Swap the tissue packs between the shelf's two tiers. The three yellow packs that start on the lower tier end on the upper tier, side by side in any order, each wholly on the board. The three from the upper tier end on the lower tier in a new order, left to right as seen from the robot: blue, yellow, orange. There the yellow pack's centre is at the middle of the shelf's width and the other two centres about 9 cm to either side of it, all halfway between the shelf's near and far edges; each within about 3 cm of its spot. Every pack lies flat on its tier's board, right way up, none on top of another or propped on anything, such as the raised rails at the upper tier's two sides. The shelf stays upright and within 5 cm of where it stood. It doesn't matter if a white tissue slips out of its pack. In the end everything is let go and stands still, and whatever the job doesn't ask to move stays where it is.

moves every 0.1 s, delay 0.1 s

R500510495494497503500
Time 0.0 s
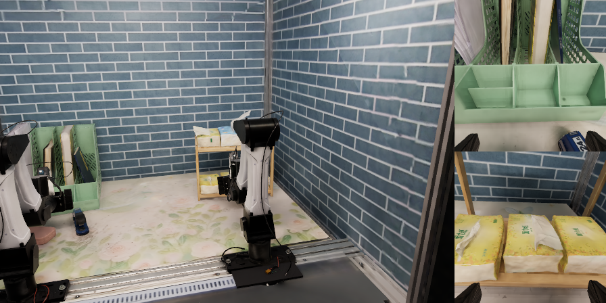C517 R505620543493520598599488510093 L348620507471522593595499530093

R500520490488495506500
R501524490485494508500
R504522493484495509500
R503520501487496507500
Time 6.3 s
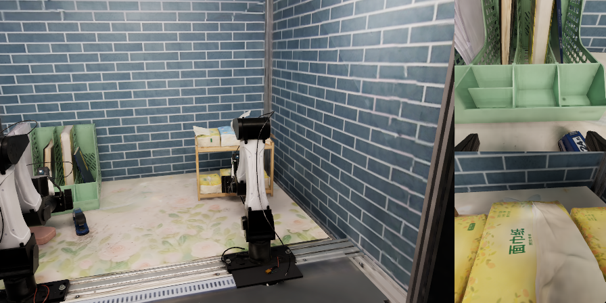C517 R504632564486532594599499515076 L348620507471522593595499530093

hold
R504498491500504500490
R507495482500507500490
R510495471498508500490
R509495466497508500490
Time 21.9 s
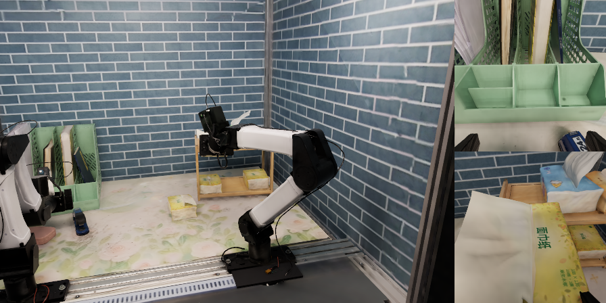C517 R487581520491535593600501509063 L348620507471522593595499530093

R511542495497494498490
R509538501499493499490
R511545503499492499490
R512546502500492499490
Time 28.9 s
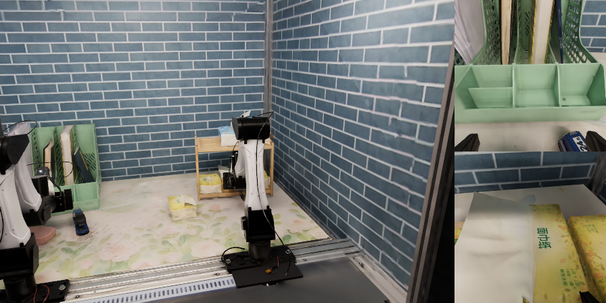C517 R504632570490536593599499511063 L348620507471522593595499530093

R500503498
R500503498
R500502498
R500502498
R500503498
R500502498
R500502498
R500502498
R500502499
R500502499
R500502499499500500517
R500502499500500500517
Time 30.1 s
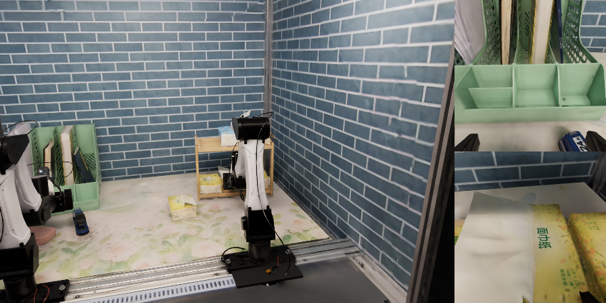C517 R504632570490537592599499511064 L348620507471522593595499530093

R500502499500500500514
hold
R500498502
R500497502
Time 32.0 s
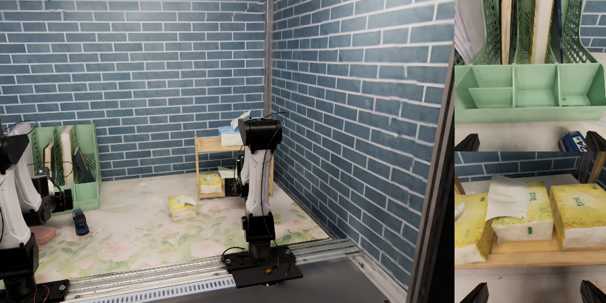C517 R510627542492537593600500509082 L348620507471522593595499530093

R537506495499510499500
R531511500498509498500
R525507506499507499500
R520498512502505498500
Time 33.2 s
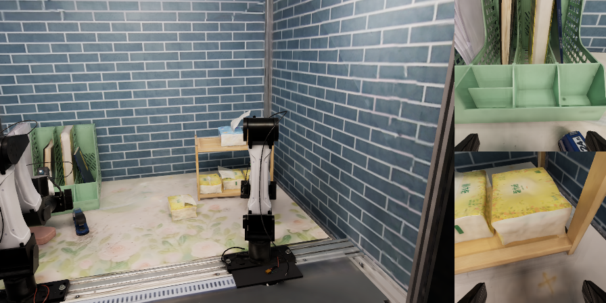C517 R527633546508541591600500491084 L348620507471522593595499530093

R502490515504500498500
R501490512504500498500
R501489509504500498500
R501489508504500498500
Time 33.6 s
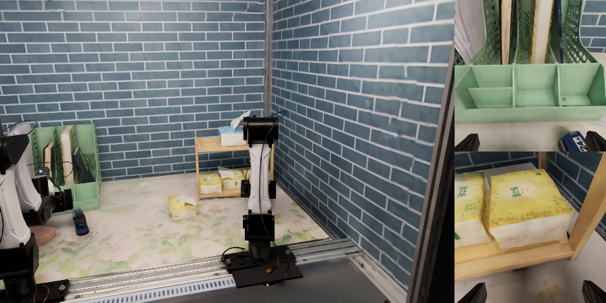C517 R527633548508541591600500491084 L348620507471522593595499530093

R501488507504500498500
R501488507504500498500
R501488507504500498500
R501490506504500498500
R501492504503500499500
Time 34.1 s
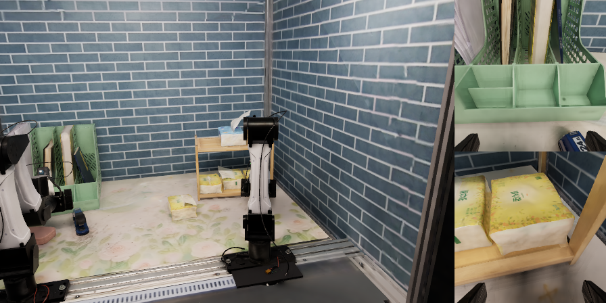C517 R527632549508540591600500492084 L348620507471522593595499530093

R500495502
R500497501
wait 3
R502501506500501499500
R504502511
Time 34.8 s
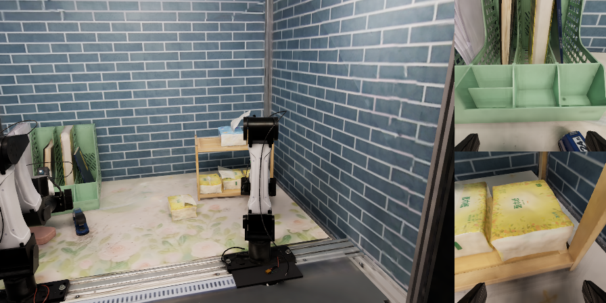C517 R527630550508538592600499492084 L348620507471522593595499530093

R504506516500502499500
R504512516
R504514512498502499500
R504511509
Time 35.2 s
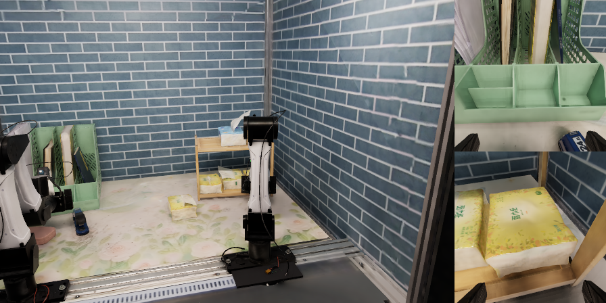C517 R528631555508537593600499491084 L348620507471522593595499530093

R501507504499500500500
R499505501
R499505499
R499505499
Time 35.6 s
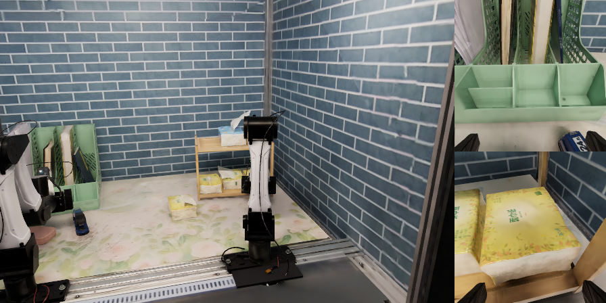C517 R528631557509537593600498491084 L348620507471522593595499530093

R500505499
R499505499
R497508505
R495510510498499501500
R497511513
R498510513
R498509513498499501500
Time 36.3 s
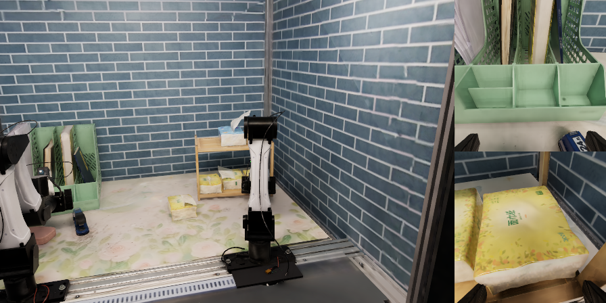C517 R528633560509538592600498491084 L348620507471522593595499530093

R499508514
R498507515
R497509514
R497511512497501501500
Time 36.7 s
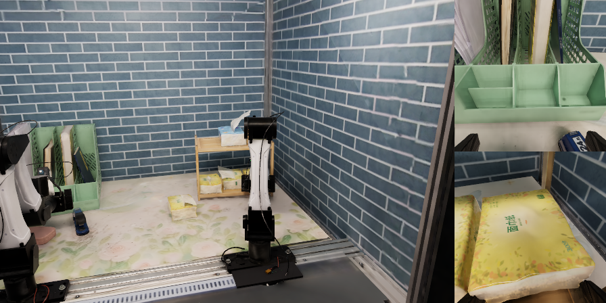C517 R528633566508536593600499492084 L348620507471522593595499530093

R497511510497501501500
R501509505497501500500
R504508500497502500500
R504508498497502500464
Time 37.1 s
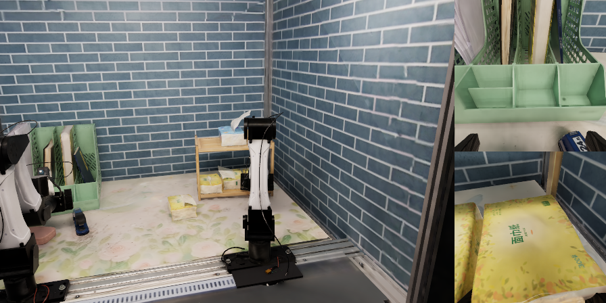C517 R527633569507536593600499493084 L348620507471522593595499530093

R503508498497502500464
R503508498497501500477
R503508498497501500478
R500497496501499500478
R496487494505496500490
R497490494505497500490
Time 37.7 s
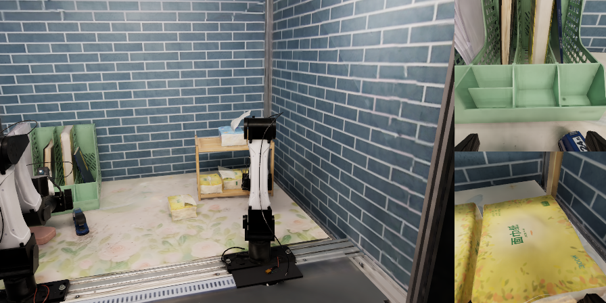C517 R527633569507535593600499493070 L348620507471522593595499530093

R500493493504498500490
R501493495504499500490
R501493496503499500490
R500493497503499500490
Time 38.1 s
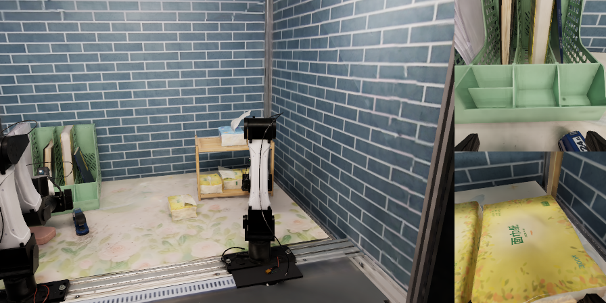C517 R527633568506534594600499494070 L348620507471522593595499530093

R500493498503499500490
R500493498503499500490
R500492498503499500490
R500493498503499500490
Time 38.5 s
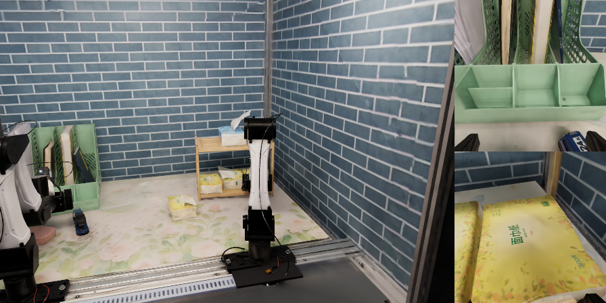C517 R527633568506534594600499494070 L348620507471522593595499530093

R500493499
R500493500
R499493501
R500495501
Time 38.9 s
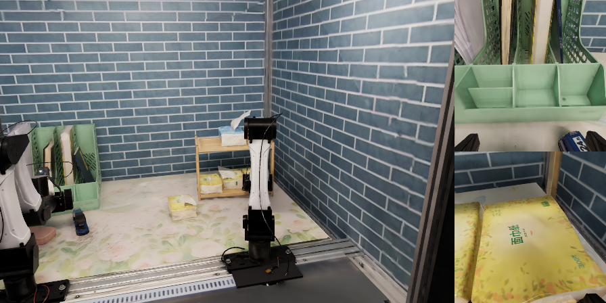C517 R527632568505533594600499495070 L348620507471522593595499530093

hold
hold
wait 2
R500498491
R500495482
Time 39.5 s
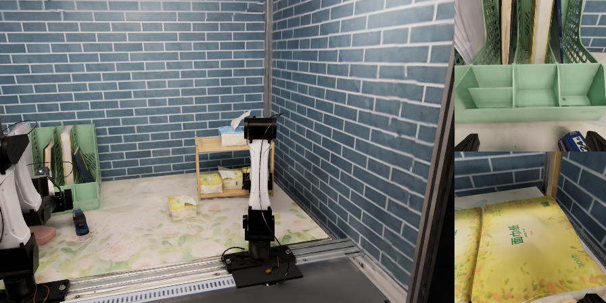C517 R527631568505531595600499495070 L348620507471522593595499530093

R500495471499500500490
R501495466498500500490
R501498461496499500490
R501500458494499500490
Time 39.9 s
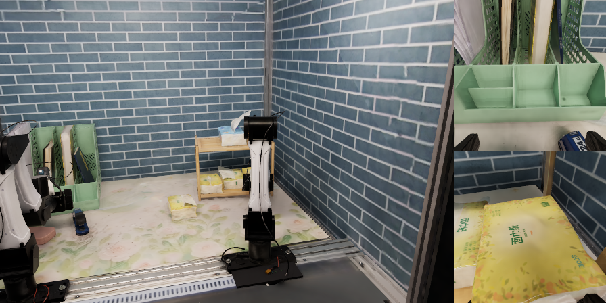C517 R528628558506532595600499495070 L348620507471522593595499530093

R500504468493499500490
R500508467491499501490
R501512463489499501490
R501514461488499502490
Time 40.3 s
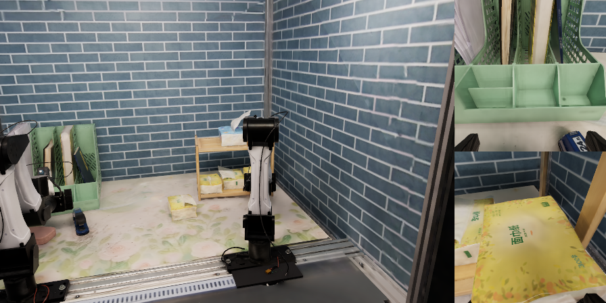C517 R528624549505531595600498495070 L348620507471522593595499530093

R501512460488500502490
R499512458486500502490
R497508457486503502490
R495504458486505502490
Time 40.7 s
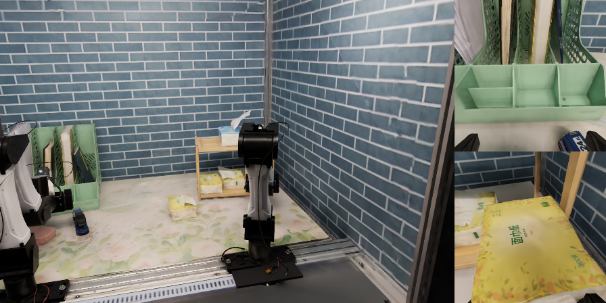C517 R529620536506533594600499494070 L348620507471522593595499530093

R490499461486507502490
R487498462485509502490
R481487467487509501490
R479475472491511501490
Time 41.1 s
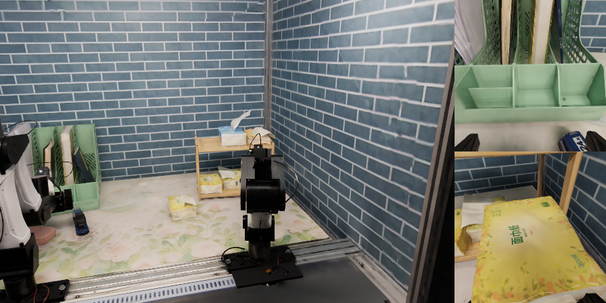C517 R524611526507533594600499493070 L348620507471522593595499530093

R476475479491511499490
R476479484490512498490
R475479488491512497490
R473473490494512496490
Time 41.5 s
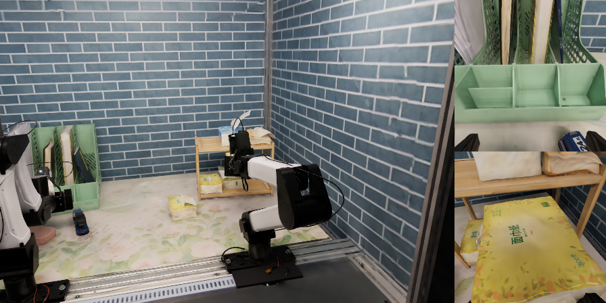C517 R508598520504535594600500496070 L348620507471522593595499530093

R468465494498510497490
R465459497500509497490
R463461507500508498490
R461463514500506498490
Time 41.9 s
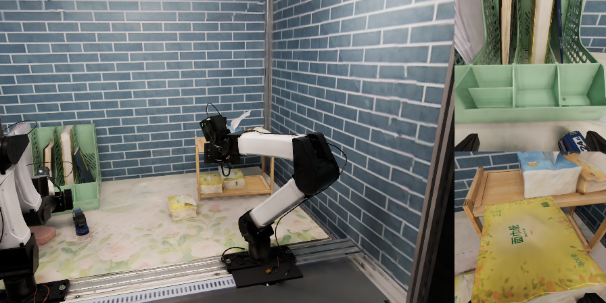C517 R491586520502537593600500498070 L348620507471522593595499530093

R470475523500504498490
R477483528500501498490
R484489527500500499490
R488494535
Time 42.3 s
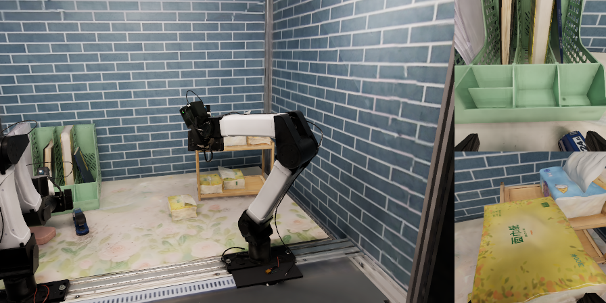C517 R480579527503538593600500497070 L348620507471522593595499530093

R490497540
R492499543
R493502545
R494502545
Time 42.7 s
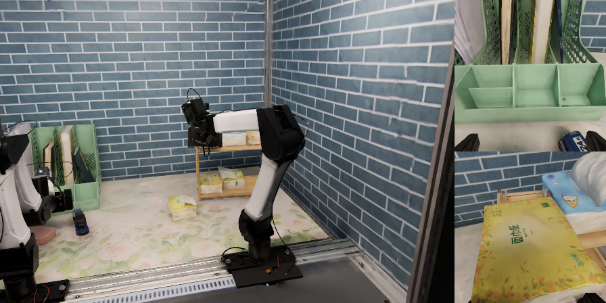C517 R479580538504539592600499496070 L348620507471522593595499530093

R495501539501499500490
R495503537
R494505535500499498490
R495505527
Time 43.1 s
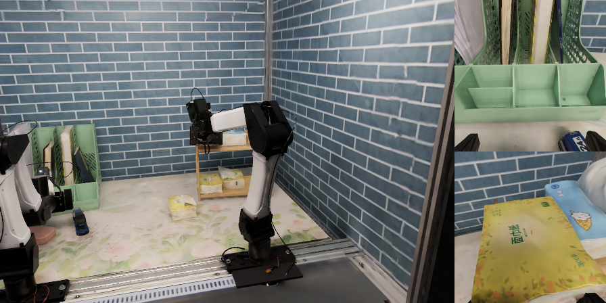C517 R479581549504538592600500496070 L348620507471522593595499530093

R495506525
R495507522
R495508524498500498490
R496508519498501498490
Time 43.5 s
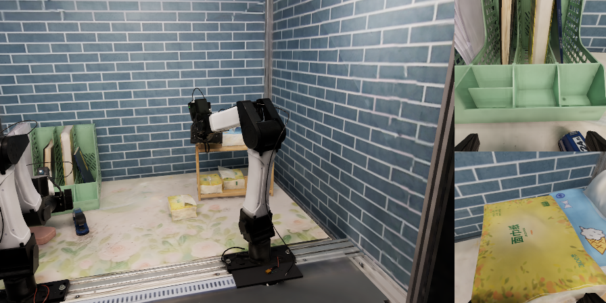C517 R479581558504537593600500496070 L348620507471522593595499530093

R497509516498501498490
R498509514498501498490
R499509514498501498490
R500509514498501498490
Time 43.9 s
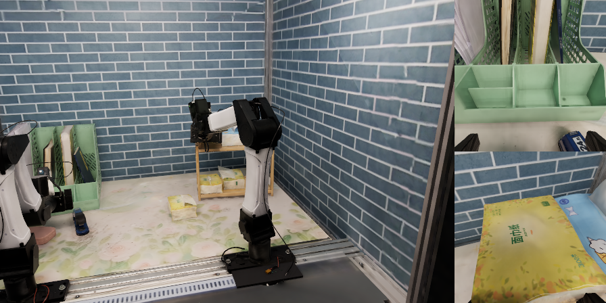C517 R479582562504536593600501495070 L348620507471522593595499530093

R499508511
R500505508
R501505506500502500490
R501504505
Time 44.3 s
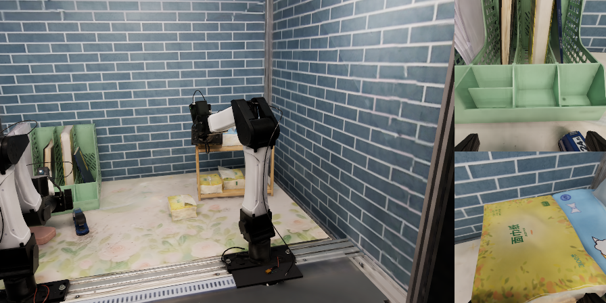C517 R479584563504538592600500495070 L348620507471522593595499530093

R501505505
R501507504
R501508504
R501508504498502498490
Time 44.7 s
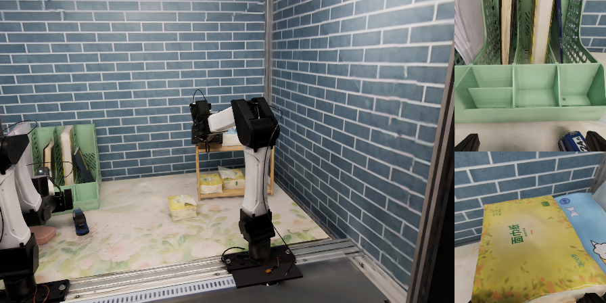C517 R479583564504537593600501495070 L348620507471522593595499530093

R501508503498502498490
R501508503498502498490
R501505502
R501503501
